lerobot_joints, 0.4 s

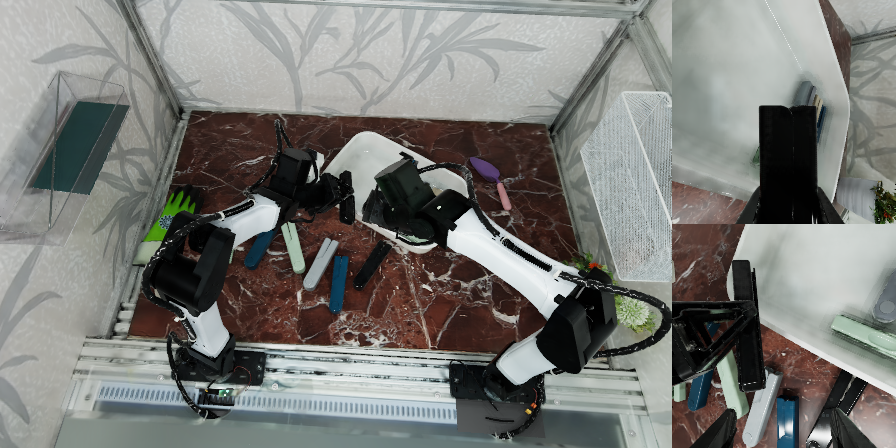R joints 44 91 78 -40 6 52, 313 -26 186, 49 34 -81, -6 -91 -41, 55. L joints -22 101 59 4 30 -54, 398 48 121, 44 -72 -54, 5 -58 81, 30. Camera -134 45 950, 47 2 -88, 6 -100 1
{"right_j1.pos": 44.3, "right_j2.pos": 91.4, "right_j3.pos": 77.9, "right_j4.pos": -40.3, "right_j5.pos": 5.9, "right_j6.pos": 52.2, "right_grip.pos": 58, "left_j1.pos": -22.3, "left_j2.pos": 100.5, "left_j3.pos": 59.3, "left_j4.pos": 3.5, "left_j5.pos": 29.7, "left_j6.pos": -53.8, "left_grip.pos": 31}

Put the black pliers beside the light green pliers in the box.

{"right_j1.pos": 46.5, "right_j2.pos": 90.7, "right_j3.pos": 75.7, "right_j4.pos": -33.9, "right_j5.pos": 3.9, "right_j6.pos": 53.2, "right_grip.pos": 59, "left_j1.pos": -22.3, "left_j2.pos": 100.7, "left_j3.pos": 59.1, "left_j4.pos": 8.6, "left_j5.pos": 33.9, "left_j6.pos": -56.2, "left_grip.pos": 19}
